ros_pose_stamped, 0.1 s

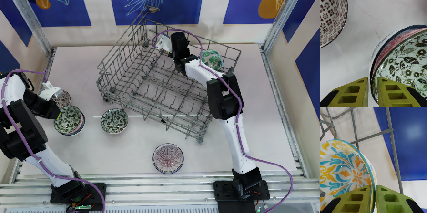R 658 -92 149, 94 1 -35, 33 -38 87, 4. L 279 413 118, 5 -28 -96, -34 -91 24, 8. Camera -179 -4 938, 52 0 -86, -2 -100 -1
right_pose: {position: {x: 0.6581, y: -0.0924, z: 0.1487}, orientation: {x: 0.681, y: 0.459, z: 0.475, w: 0.316}}
right_gripper: {position: 0.0044}
left_pose: {position: {x: 0.2788, y: 0.4132, z: 0.1180}, orientation: {x: 0.975, y: -0.169, z: 0.047, w: 0.133}}
left_gripper: {position: 0.0076}

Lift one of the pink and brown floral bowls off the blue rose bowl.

right_pose: {position: {x: 0.6576, y: -0.0933, z: 0.1508}, orientation: {x: 0.680, y: 0.464, z: 0.474, w: 0.313}}
right_gripper: {position: 0.0000}
left_pose: {position: {x: 0.2708, y: 0.4090, z: 0.1288}, orientation: {x: 0.974, y: -0.167, z: 0.033, w: 0.147}}
left_gripper: {position: 0.0000}
